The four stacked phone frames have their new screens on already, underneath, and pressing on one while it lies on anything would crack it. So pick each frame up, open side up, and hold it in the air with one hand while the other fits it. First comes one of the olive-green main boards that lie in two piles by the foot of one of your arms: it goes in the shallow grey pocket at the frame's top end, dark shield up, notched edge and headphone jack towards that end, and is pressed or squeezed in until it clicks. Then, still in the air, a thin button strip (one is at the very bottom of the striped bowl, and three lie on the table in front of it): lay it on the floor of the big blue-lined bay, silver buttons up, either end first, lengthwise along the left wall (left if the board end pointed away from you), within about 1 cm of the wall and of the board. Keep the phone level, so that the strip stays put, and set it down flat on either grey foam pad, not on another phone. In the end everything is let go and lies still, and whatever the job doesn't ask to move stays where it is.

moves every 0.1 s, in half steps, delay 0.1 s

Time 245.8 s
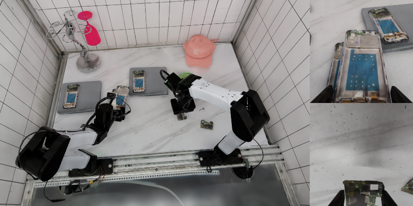C562 R529705347499600500597501524046 L451711359517553583598501480073

R442474547499460499490 L569474499506536497490
R439476550500458500490 L571470501507538496490
R441476549500458500490 L574470500508538494490
R442478544500458500490 L572474499508538494490
R441478546500458500490 L575478496507538496490
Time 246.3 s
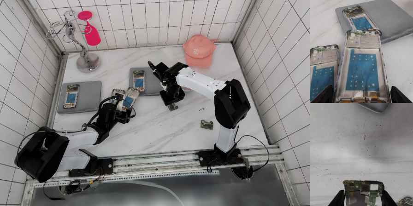C562 R516701359498600501590501544046 L462710357533554577592500460073

R441478546500458500490 L578478496508540494490
R446480540500462500490 L574474498508538494490
R454482534500464500490 L569474499510536493490
R463486522499468499490 L564470502510532493490
R468488519499472499490 L558472502510528493490
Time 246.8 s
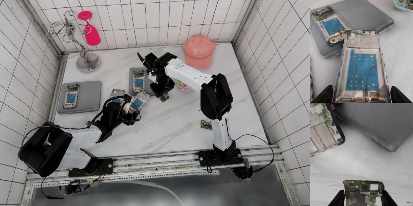C562 R506698369497600502580501560046 L472710354547556568582499443073

R474490514499476499490 L552472503511526491490
R480492506497480497490 L541474503510520493490
R486500500496484496490 L537474504510518493490
R487508499494486497490 L537470507511518491490
R489512498493488496490 L537472507511518491490
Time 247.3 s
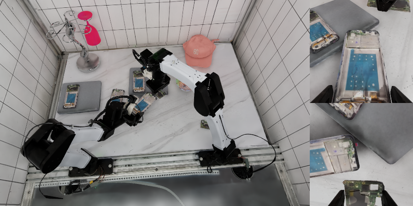C562 R503698372497600502575501566046 L477710353554555564577499436073

R490514499493490496490 L538476506510518493490
R489512500496490496490 L538474506510516493490
R492510500496490496490 L537470507511516491490
R493504499497492497490 L530470509511512491490
R491500497497492500490 L524474509510510493490
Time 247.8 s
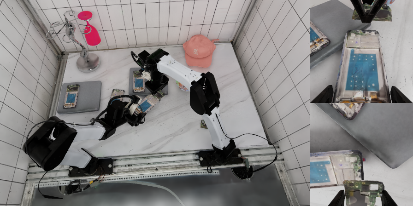C562 R502702373501600498573501568046 L480710353558555560573499431073

R494496495497494500490 L522474509510508493490
R493496496499494501490 L520474511510508493490
R493496496500494500490 L520476511510508493490
R493496496500494500490 L519476509510508493490
R494498497 L516476509510506493490
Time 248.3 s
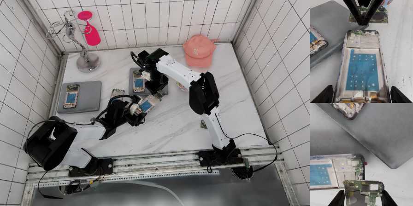C562 R501701373501600498572501569046 L482709353560554559571499430073

R496498499 L512480508507504493490
L506488505504502496490
L503494503
hold
L497504500
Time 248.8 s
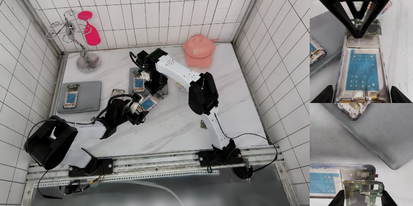C562 R501701372501600498571501571046 L483706354563550560569499428073

L497504500
L497504500
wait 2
R497502497
R496504496
R494508495500500503490
R493512493
R494514495
R494514495503500503490
R494510495
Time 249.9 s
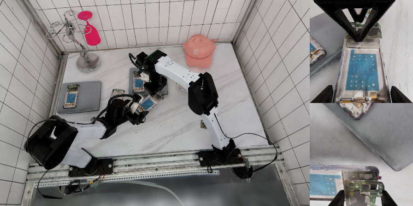C562 R500703372501600498570501571046 L483707354563550560569499428073

R496508496
R496498499504502504490
R496494502504504504490
R500494500504504504490
R500492500
